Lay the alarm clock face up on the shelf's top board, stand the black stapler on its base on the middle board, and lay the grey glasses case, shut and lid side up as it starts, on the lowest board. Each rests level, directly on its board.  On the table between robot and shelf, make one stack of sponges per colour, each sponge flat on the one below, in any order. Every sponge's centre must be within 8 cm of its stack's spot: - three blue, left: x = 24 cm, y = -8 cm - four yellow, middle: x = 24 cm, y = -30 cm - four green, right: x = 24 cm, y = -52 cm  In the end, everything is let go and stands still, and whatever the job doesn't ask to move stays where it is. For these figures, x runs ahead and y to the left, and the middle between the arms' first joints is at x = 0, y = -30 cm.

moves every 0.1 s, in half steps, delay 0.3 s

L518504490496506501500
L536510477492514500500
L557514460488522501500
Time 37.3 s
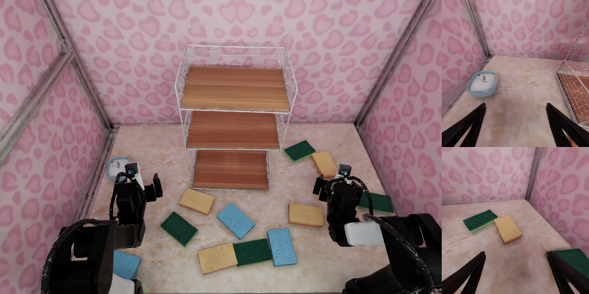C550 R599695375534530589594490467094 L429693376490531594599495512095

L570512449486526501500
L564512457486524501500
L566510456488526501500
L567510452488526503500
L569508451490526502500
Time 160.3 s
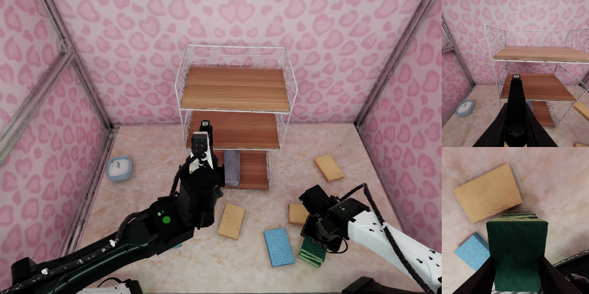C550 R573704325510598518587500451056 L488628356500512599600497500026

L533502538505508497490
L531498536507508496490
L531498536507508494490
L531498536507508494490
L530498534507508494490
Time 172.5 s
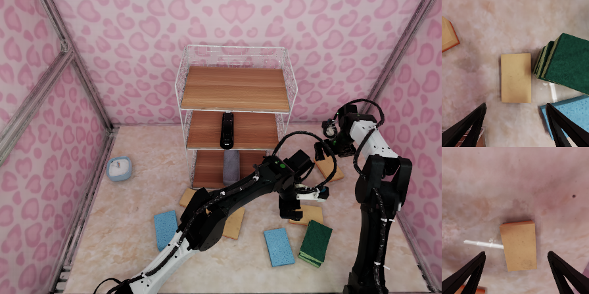C550 R603707407496598521598500518093 L562704351545589495485502401094

L509546502498500502500
L509538502
L506536501
L506536499
L504538499
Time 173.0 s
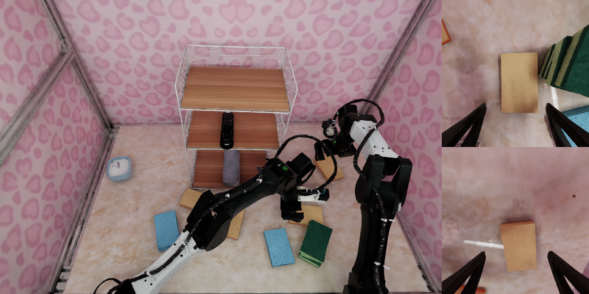C550 R603707407496598521598500518093 L564711353543590494485501401094

L497540495497500505500
L494538493
L494538491495500505500
L492536492495500505500
L497522495
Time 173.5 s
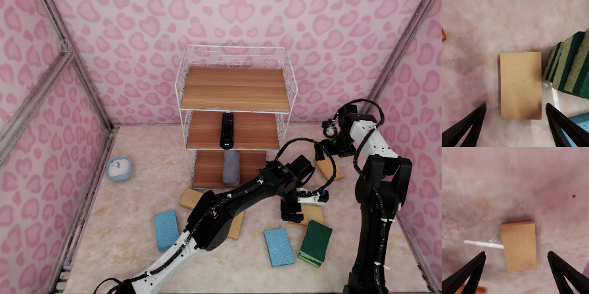C550 R603707407496598521598500518093 L565713353544590495485502401094

L497522495
L497522495
L497520495
L497518495
L497518495
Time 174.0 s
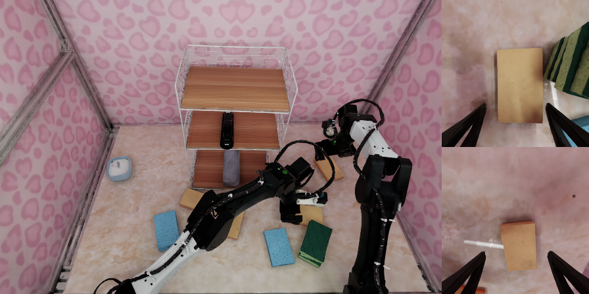C550 R603707407496598521598500518093 L564716353543590494485501401094

L497514495
L499510496
L500508498
hold
hold
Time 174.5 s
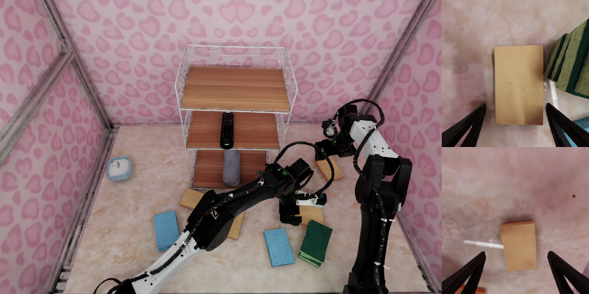C550 R603707407496598521598500518093 L564717352542590493485500401094

L502502500500500500460
L502502500500500500460
L502500500500500500460
L500498500500500500460
L500496502500500500460
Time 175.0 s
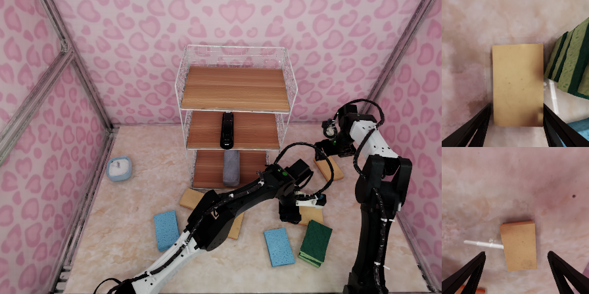C550 R603707407496598521598500518093 L564718352542591493485499401067

L500496502500500500460
L498486498500498502490
L490478494497498505490
L496464499500496502490
L502450508503492497490
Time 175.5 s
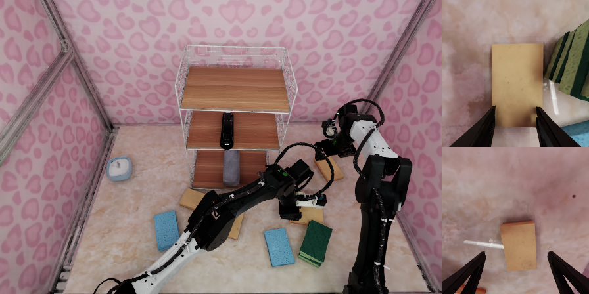C550 R603707407496598521598500518093 L564719352542590493485499401057

L500458510503488497490
L494464510502484500490
L492462510504484499490
L490462509506484499490
L490456510507484496490
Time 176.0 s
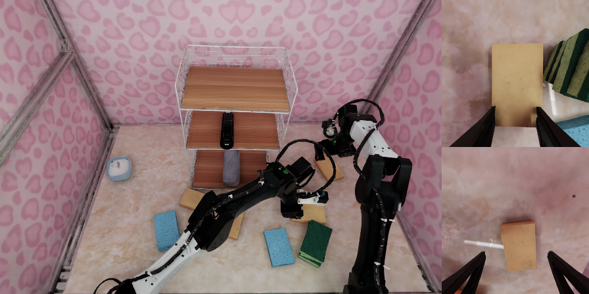C550 R603707407496598521598500518093 L565715352543590493488498401057

L495442513511482493490
L498434519512480491490
L499434523512480491490
L500436525514476489490
L498438525514472489490
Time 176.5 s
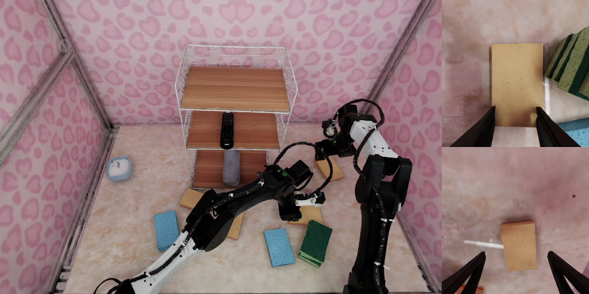C550 R603707407496598521598500518093 L562718351540591494497495400057

L487438524514462489490
L483432526513456487490
L470430519512450489490
L461426517512446489490
L451428509512448491490
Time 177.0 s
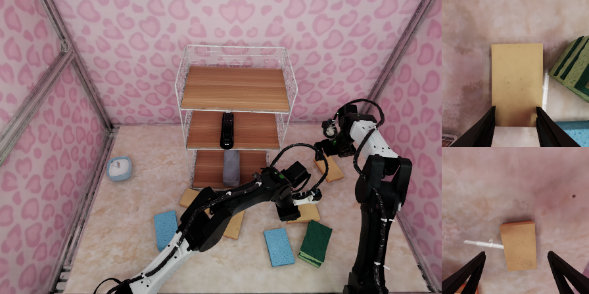C550 R603707407496598521598500518093 L559717352540592501512495401057

L446428506513450493490
L446432506513452493490
L446434506513454493490
L444438505513456493490
L443442503513458493490
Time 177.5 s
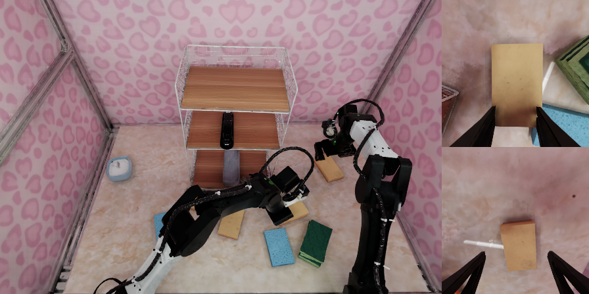C550 R603707407496598521598500518093 L549713349536592512540496408057

L445446502513458493490
L445448502513460493490
L447452502513462493490
L445454502513462493490
L447458502513462493490
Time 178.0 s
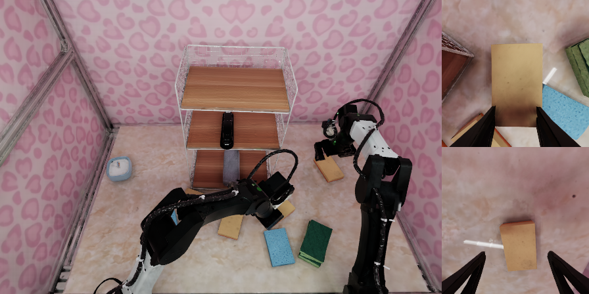C550 R603707407496598521598500518093 L537710346532593520560496420057

L447460500513464495490
L449462501513464495490
L449464501513466495490
L447468502513466495490
L447470502513466495490
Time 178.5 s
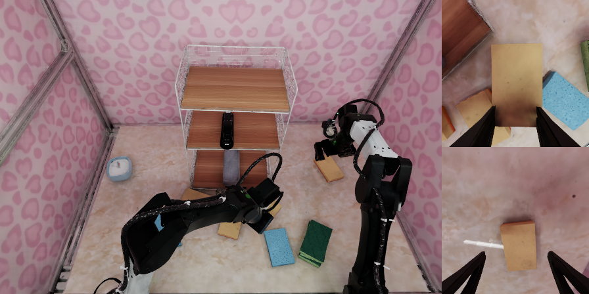C550 R603707407496598521598500518093 L527708342527593526575497434057

L449470501513466495490
L451472503514466497490
L453472502514466497490
L451476503512468497490
L449478501512468497490
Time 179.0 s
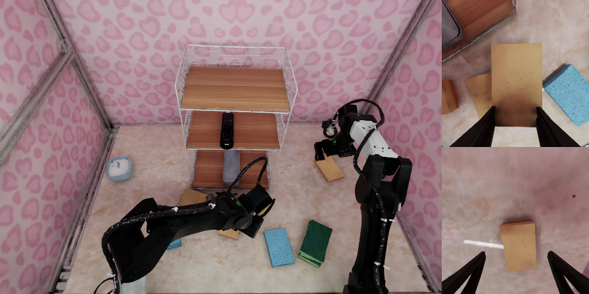C550 R603707407496598521598500518093 L519708339522593531585497448057

L449480503512468497490
L454482504514470497490
L456484506514472497490
L464488506514476497490
L471490509515480494490
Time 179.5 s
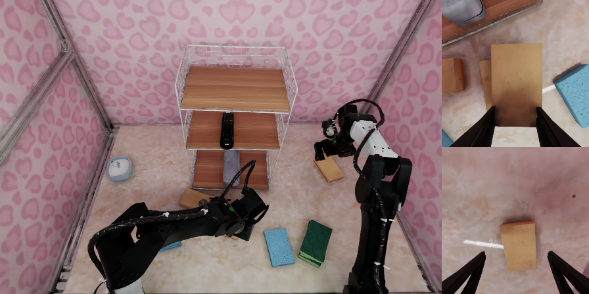C550 R603707407496598521598500518093 L512709337516593534593497463057

L478494509515486494490
L482494510514490497490
L487492513514492497490
L489486515514494497490
L486490511512494499490
